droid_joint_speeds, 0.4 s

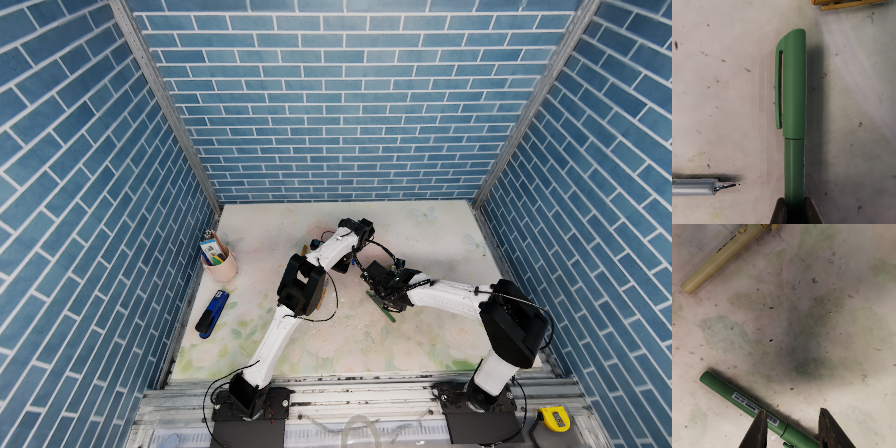R joints 46 100 62 -39 21 64, 285 -104 57, 39 -12 -91, -36 -93 -4, 28. L joints -36 147 132 -79 -21 -108, 419 75 34, 15 34 -93, 94 -34 3, 10. Camera -107 86 906, 64 -2 -77, -3 -100 0

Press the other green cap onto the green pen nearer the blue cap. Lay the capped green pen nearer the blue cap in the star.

[0.01, 0.00, 0.00, 0.00, 0.01, -0.01, 0.69, 0.00, -0.01, -0.02, 0.01, 0.00, 0.01, 1.00]
